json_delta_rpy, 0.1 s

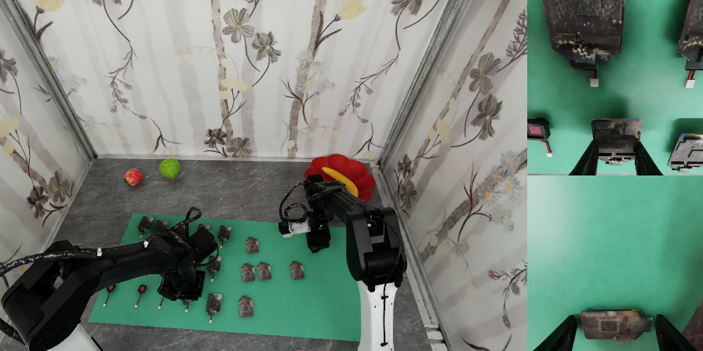R 404 -218 16, -1 -1 -100, 100 8 -1, 70. L 207 145 26, -4 1 -100, -4 -100 -1, 33. Camera -99 -41 874, 67 -1 -74, 3 -100 4

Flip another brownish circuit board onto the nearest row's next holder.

{"right": {"grip": 0.70}, "left": {"grip": 0.26}}
